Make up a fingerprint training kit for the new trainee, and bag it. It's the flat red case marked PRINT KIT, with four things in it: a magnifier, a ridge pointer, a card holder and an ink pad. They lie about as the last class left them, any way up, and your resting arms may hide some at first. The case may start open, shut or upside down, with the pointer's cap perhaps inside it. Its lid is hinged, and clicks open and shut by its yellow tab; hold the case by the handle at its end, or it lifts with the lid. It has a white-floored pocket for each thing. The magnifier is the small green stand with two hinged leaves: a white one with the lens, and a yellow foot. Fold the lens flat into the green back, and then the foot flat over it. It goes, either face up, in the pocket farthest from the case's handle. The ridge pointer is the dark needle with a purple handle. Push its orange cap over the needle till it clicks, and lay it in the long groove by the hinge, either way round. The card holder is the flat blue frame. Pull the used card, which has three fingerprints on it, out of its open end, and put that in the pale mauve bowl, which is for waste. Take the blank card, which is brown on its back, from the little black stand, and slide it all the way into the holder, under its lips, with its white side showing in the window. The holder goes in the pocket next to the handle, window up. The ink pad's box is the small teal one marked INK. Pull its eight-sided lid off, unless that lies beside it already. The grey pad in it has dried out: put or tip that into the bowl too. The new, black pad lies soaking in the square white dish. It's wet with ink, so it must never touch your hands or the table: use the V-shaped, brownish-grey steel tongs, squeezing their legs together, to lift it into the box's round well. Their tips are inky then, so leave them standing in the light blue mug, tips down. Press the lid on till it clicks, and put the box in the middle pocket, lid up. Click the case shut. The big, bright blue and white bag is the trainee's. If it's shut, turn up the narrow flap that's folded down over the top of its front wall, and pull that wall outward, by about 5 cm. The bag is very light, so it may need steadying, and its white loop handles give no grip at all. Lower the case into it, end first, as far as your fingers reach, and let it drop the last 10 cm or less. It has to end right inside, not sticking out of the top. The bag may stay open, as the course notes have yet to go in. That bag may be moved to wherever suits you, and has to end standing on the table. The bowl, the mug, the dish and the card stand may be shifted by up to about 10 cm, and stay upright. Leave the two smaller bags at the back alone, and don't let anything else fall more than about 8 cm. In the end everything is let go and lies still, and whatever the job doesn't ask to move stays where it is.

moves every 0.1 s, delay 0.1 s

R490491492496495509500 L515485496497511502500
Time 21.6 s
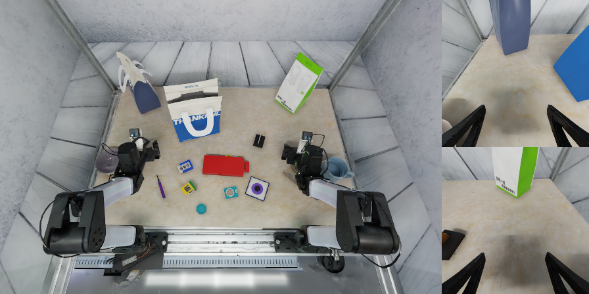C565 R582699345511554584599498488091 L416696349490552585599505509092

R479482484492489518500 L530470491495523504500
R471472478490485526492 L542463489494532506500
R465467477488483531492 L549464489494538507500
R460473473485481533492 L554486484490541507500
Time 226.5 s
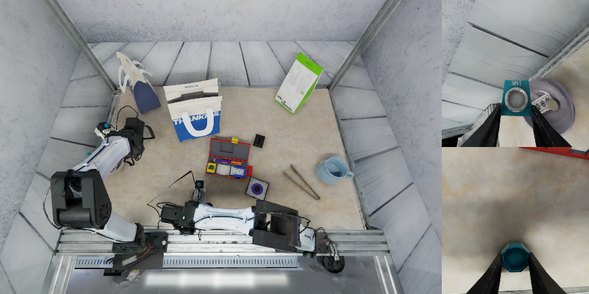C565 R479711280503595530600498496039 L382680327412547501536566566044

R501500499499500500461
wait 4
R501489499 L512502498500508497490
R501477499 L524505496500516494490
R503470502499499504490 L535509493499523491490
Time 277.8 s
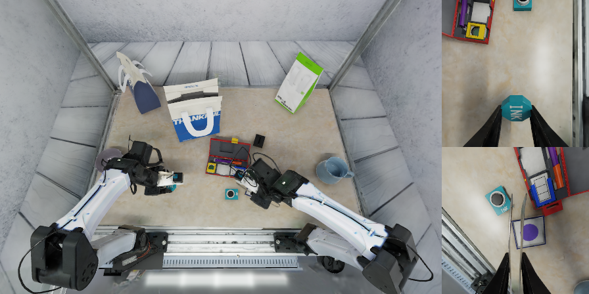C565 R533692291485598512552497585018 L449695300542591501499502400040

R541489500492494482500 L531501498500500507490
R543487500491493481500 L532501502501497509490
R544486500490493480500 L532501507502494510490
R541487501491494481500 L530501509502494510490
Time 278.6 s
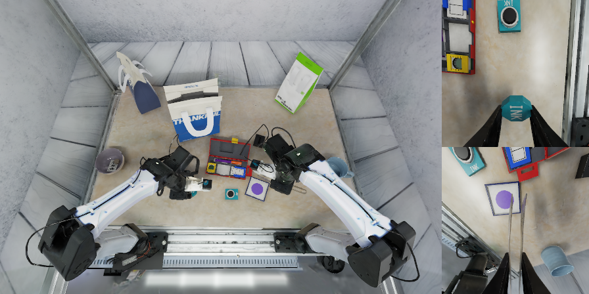C565 R554679298511599502545493589018 L471696295526596496493498400040

R544482500489493479500 L534501508504494510490
R541484499489493481500 L531501507503494509490
R544483500489493480500 L532503505503495510490
R546483500488493479500 L532503504502495511490
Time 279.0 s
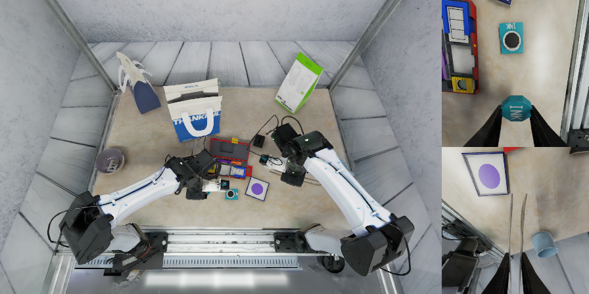C565 R565673301525597498541491591018 L483696295519598498494500400040

R541485500488494481500 L529503503503496511490
R543487501488494480500 L531503502502496511490
R545489501487493479500 L531504501502496512490
R540491500488494481500 L526504502502496511490
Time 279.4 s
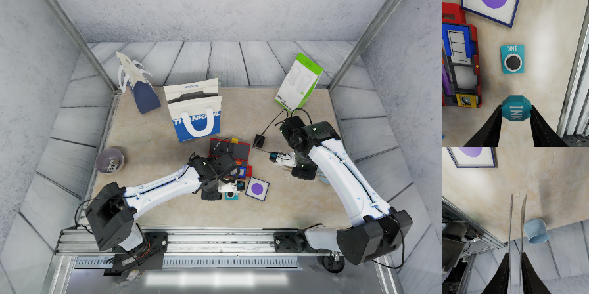C565 R576669304539592494537490592018 L495696295511599499495500400040

R542493502487494480500 L522509501502496510490
R544493504487493479500 L516512501502496509490
R538495502488494481500 L511511503502497507490
R540495503488494480500 L511514503502498505490
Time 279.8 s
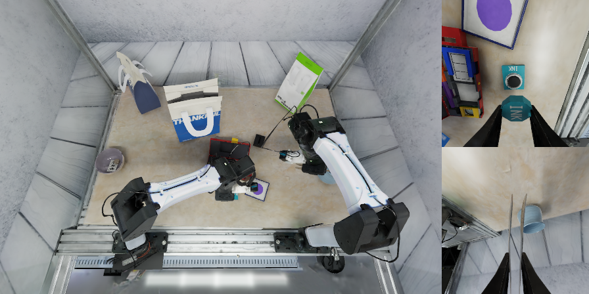C565 R587668307552585490533491594018 L504698294504600500496500400040

R543495506488493479500 L511516503502498504490
R537496505489494482500 L510514505502498503490
R540497508489494481500 L507511504503499502490
R542496509488493480500 L504506505503499501490
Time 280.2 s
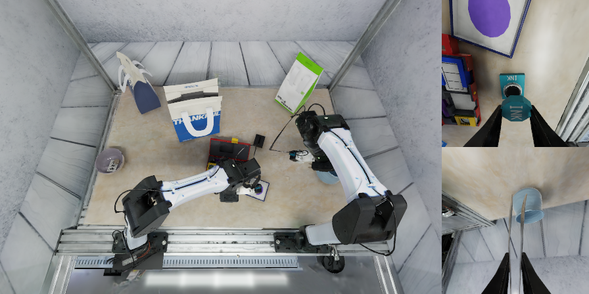C565 R598667309563576486530493595018 L506702294501600499497499400040

R535497508489494482500 L504503506503499501490
R537498508488494481500 L503503505503500501490
R534497507488493482500 L503503505503500501490
R534498507488493482500 L502503504
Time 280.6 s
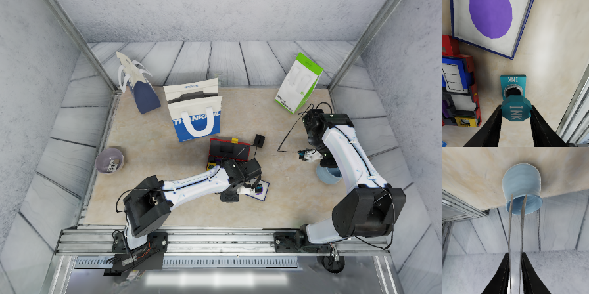C565 R608666312573567485526493596018 L507702294501600500498500400040

R526499503489495486500 L502503503
R522501502489495487500 L502502502
R519501502489496488500
R520502501489496488500
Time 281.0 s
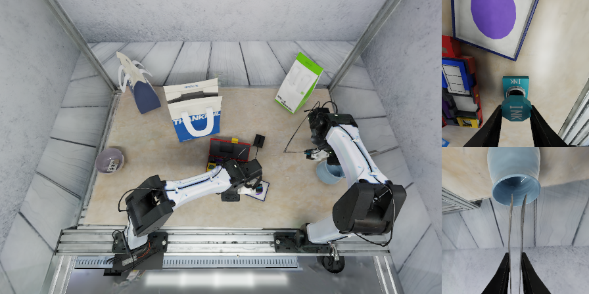C565 R615665315579559486522494597018 L507703295500600501498501400040

R518502500489497489500
R515502499489497490500
R514502499490497490500
R513503499490497490500
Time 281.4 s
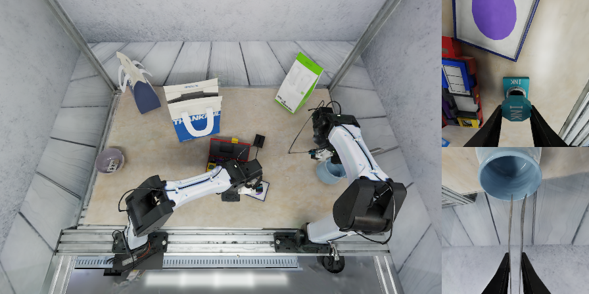C565 R620664316583554485521495598018 L507703295500600502498502400040

R513503498490497490500
R511503498490498491500
R509503497490498493500
R506503496491498494500
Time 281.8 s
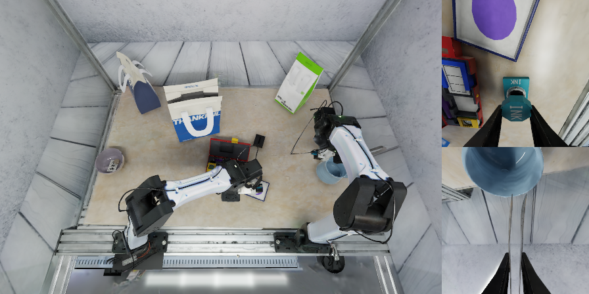C565 R622664317585550486519495598018 L507703295500600502498502400040

R505503495491498494500
R504503495491499495500
R503502494491499495500
R503502495492499496500
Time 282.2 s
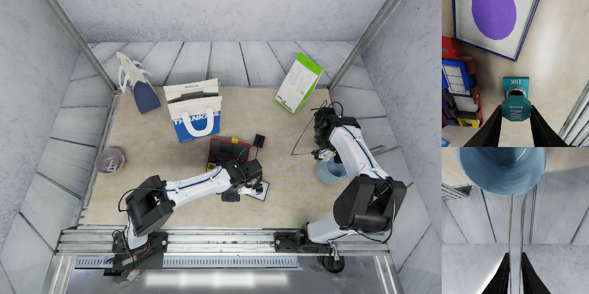C565 R623664317586549485518497598018 L507703295500600502498502400040

R502501495494499497500
R501500496496500498500
R500500498
hold
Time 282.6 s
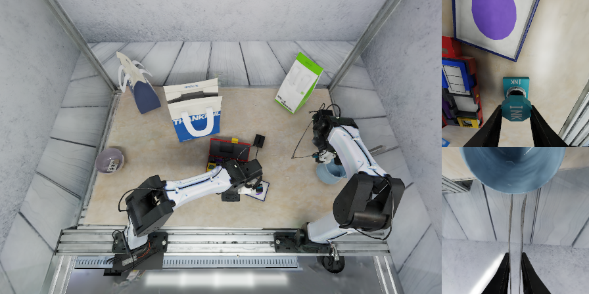C565 R624665316588545483518502598018 L507703295500600502498502400040

hold
hold
hold
hold
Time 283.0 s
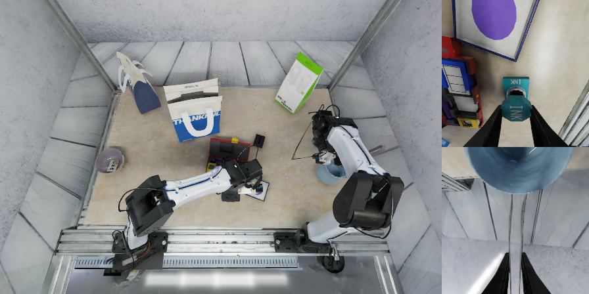C565 R624665316588544482518504598018 L507703295500600502498502400040

R497509499 L500502500
R495519497 L500504500
R493529497 L499507500
R491533500 L499509500500500499490
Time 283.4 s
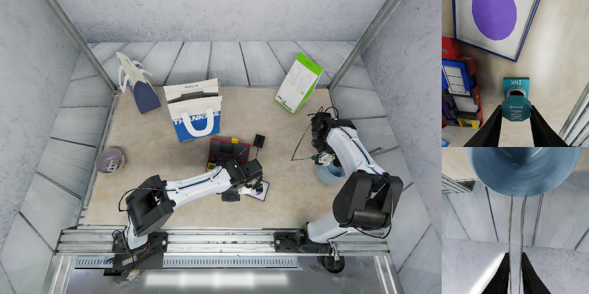C565 R623668314588544481519505598018 L508703295500600502498502400040

R490532505503499500500 L498510499
R490529506504499501500 L495511498
R492523506505500501500 L495510498
R494519505504500501500 L495508498
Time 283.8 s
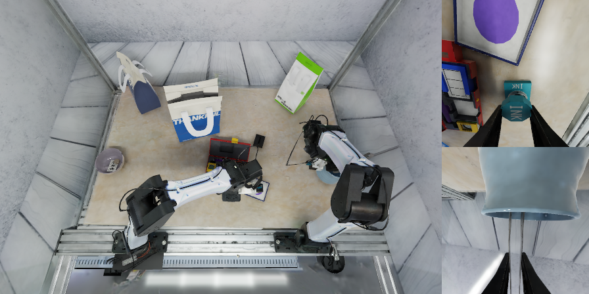C565 R621677314588543481518506598018 L508705296502600503498503400040

R494518504504500501500 L495507498
R494517503 L494507497
R494514503 L493507497
R494513503 L493506497
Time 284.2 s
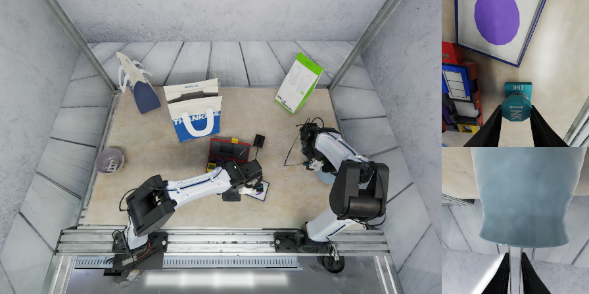C565 R620681315588543482519504598018 L509705296502600503498503400040

R495513502 L493506497
R494514501 L495505498
R494514501 L497502499
R495511502
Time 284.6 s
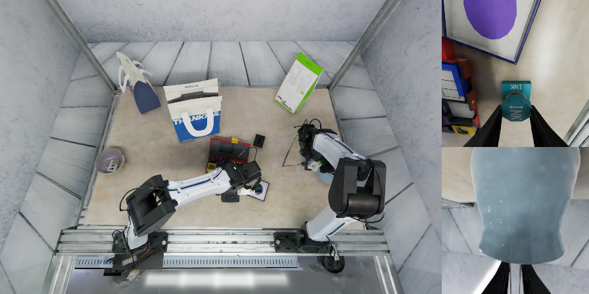C565 R620683315588543482519503598018 L507706295501600502498502400040

R496508501
R497506501
R497506500
R497506500
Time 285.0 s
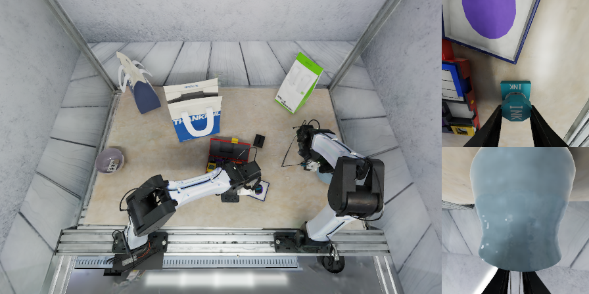C565 R619684315588543482519502598018 L507707295501600502498502400040

R497505500
R497504500
R497504501
R498503500
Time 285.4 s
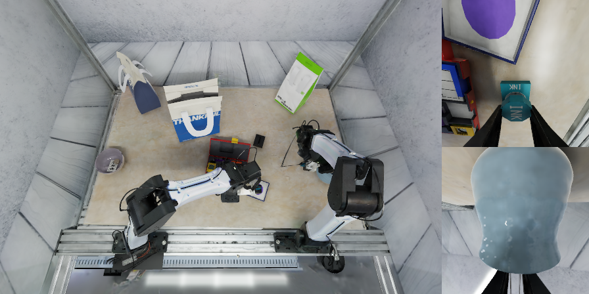C565 R619685315588544483518502598018 L507707295501600502498502400040

R499502500
hold
hold
hold
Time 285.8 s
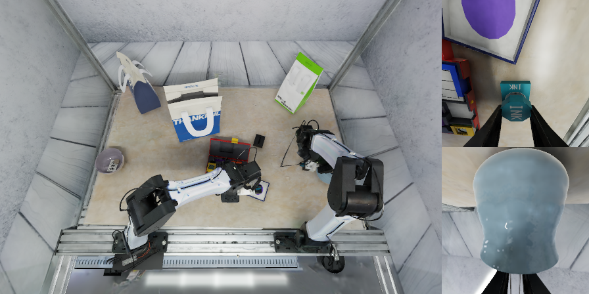C565 R618686315588545483518502598018 L507707295501600502498502400040

hold
R500500500499500500518 L499502500
R500500500499500500518 L499504500
R500499500500500500510 L499505501499500501490
L500506501
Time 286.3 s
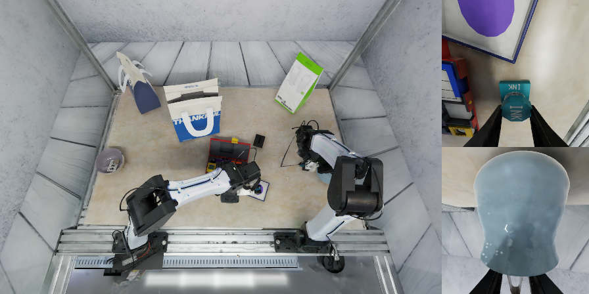C565 R618686315588545483518502598035 L507707295500600501498501400040

R500498500500500500529 L501507501
R500498500500500500529 L501509501
R500498500500500500517 L501511501
L501513501
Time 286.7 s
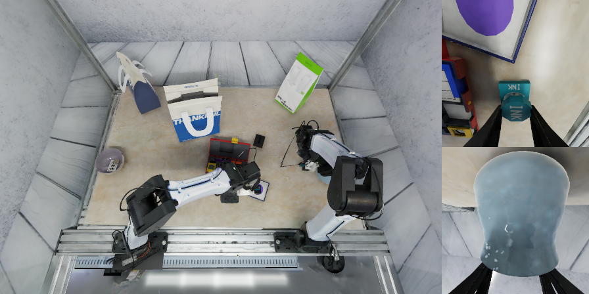C565 R618686315588545483518502598063 L507707294500600501497501400040

R492492501 L500513500
R485485503 L500513500
R478478505 L500513500
R477477504 L500513500
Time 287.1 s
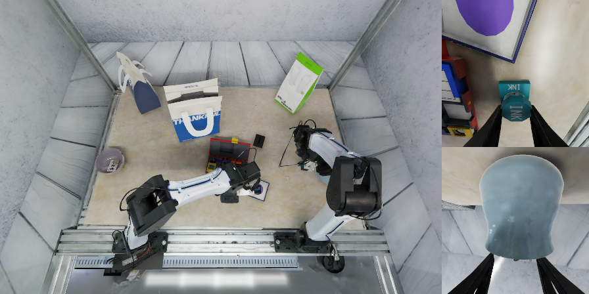C565 R615684316588545484517502599064 L507707294500600501497501400040

R479480500 L500513500
R482483497498503501500 L500513500
R485486496498503501500 L500513500
R491490496498503500500 L500513500
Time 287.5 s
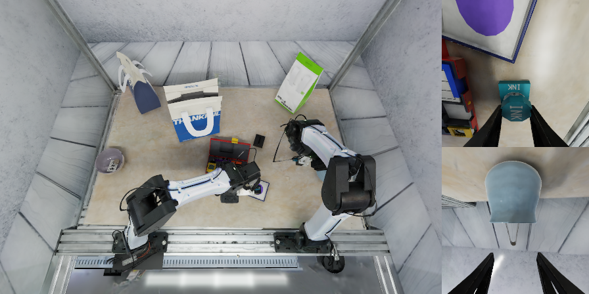C565 R609678319588545486516501599064 L507707294500600501497501400040

R493492496498503500500 L500513500
R493494497 L500513500
R492493499 L500513500
R492493499 L500513500
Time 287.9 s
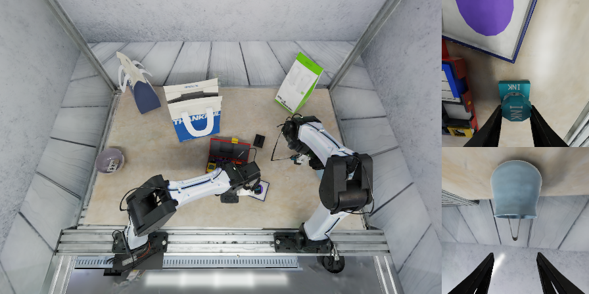C565 R606675318588544484517502598064 L507707294500600501497501400040

R493493499 L500513500
R493494499 L500513500
R494494499 L500513500
R496495497497501500500 L500513500
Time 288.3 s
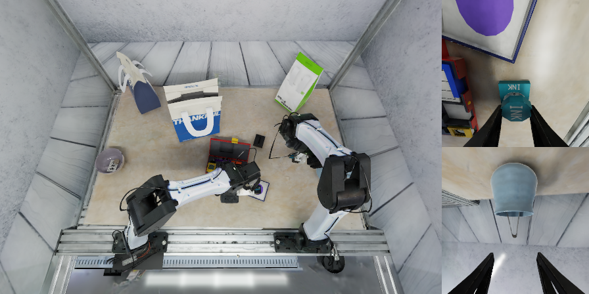C565 R604673320588545485517499598064 L507707294500600501497501400040

R499496495496501500500 L500513500
R500496493495501500500 L500513500
R501496493495501500500 L500513500
R501496494495501500500 L500513500
R501496494495501500500 L500513500
R501496494495501500500 L500513500
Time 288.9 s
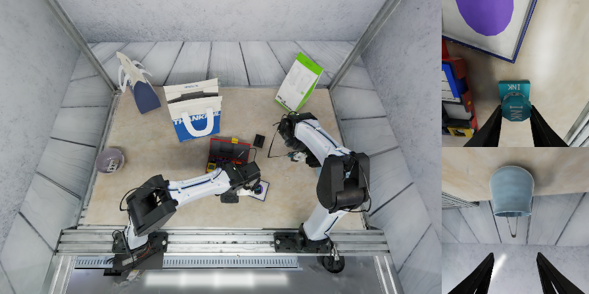C565 R603673320588546485518498598064 L507707294500600501497501400040

R501496494495501500500 L500513500
R501496493494500499500 L500513500
R502497493494500499500 L500513500
R502496493494500499500 L500513500
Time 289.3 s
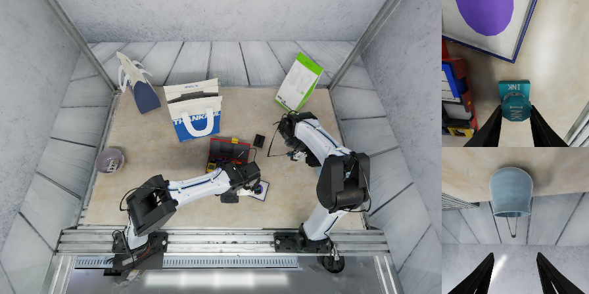C565 R603673320587547485518497598064 L507707294500600501497501400040

R502496493494500499500 L500513500
R501496493494500499500 L500513500
R501496493494500499500 L500509500
R501496493494500499500 L500505500
R502495492494500499500 L501501500
R502495492494500499500 L501498501
R501495492494500499500 L503497502
R501495493494500499500 L504497504500500499490
R501495493494500499500 L504497504
R502495492494500499500 L504497503
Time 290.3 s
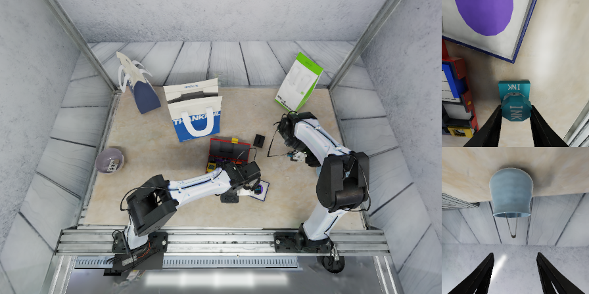C565 R603673320587546485518498598064 L507707294500600501497501400040

R501495492494500499500 L504497503
R501495492494500499500 L504497504
R501495492494500499500 L504497504
R502495492494500499500 L503498503
R502495492494500499500 L500499502
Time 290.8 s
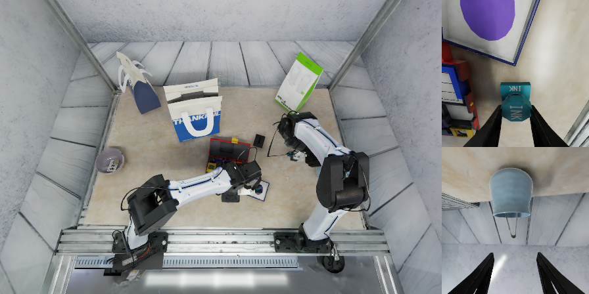C565 R603673320587546485518498598064 L508707295501600501497501400040

R501495492494500499500
R501495492494500499500
R501495492494500499500
R502495492494500499500
R501495492494500499500
R501495492494500499500 L499502499
R501495492494500499500 L499503499
R502495492494500499500 L499505499500500501490
R502495492494500499500 L498506499499500502490
R501495492494500499500 L498508499
R501495492494500499500 L499508499
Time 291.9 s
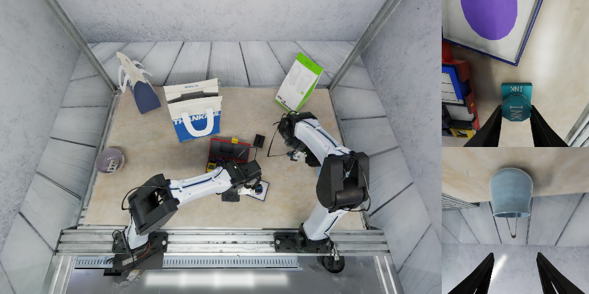C565 R603673320587546485518497598064 L508708295500600501497501400040

R501495492494500499500 L500507499
R502495492494500499500 L499510499
R501495492494500499500 L500512499
R501495492494500499500 L499514499
R501495492494500499500 L499512499
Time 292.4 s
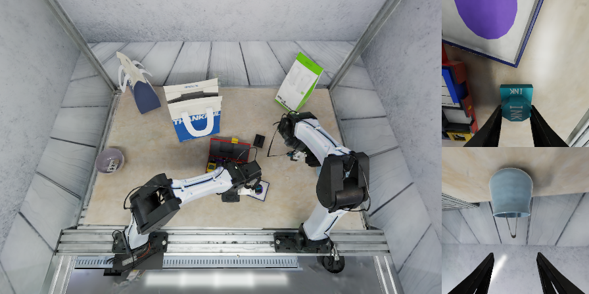C565 R603673320587546485518497598064 L508709295500600500497500400040

R502495492494500499500 L498511499
R502495492494500499500 L497511498
R501495492494500499500 L497511498
R501495492494500499500 L497511498
R501495492494500499500 L498511498
R502495492494500499500 L497511498
R501495492494500499500 L497511498
R501495492494500499500 L497511498
R501495492494500499500 L497511498
R502495492494500499500 L498506499
R502495492494500499500 L498500499500500500490
R501495492494500499500 L498495499500500499490
R501495492494500499500 L499489499
R501495492494500499500 L500484500501501497490
R502495492494500499500 L500478500501501497490
R501495492494500499500 L500479500501501497490
R501495492494500499500 L500479500501500497490
R501495492494500499500 L502479501501500496490
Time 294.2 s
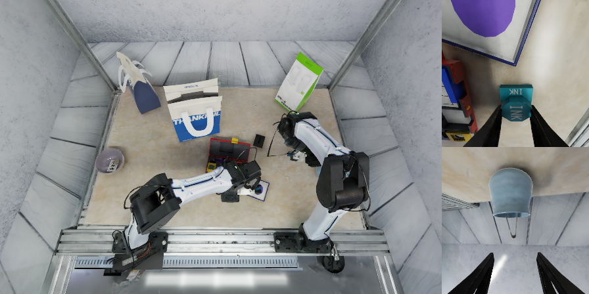C565 R603673320587546485519497598064 L507709295499600500497500400040

R502495492493500499500 L503479501502500496490
R502495492493500499500 L503479502502500496490
R501495492493500499500 L503479502502500496490
R501495492493499499500 L504481502502500496490
